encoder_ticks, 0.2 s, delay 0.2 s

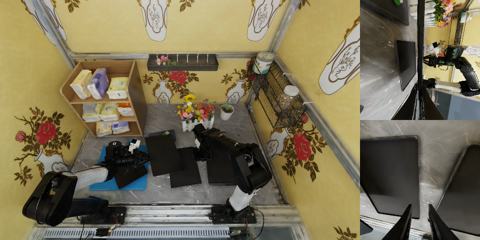R joints 25 96 62 -53 -7 17, 263 -164 53, -1 13 -99, 14 -98 -13, 31. L joints -16 77 20 26 54 -62, 246 98 118, 28 -91 -30, 5 -30 95, 7. Camera -136 -64 882, 64 1 -77, 0 -100 -1
2330,3143,2750,1447,1965,2240,31,1868,2919,2270,2345,2666,1346,7

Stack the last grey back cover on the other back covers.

2353,3191,2719,1515,1962,2270,30,2065,2815,2303,1923,2787,1620,0
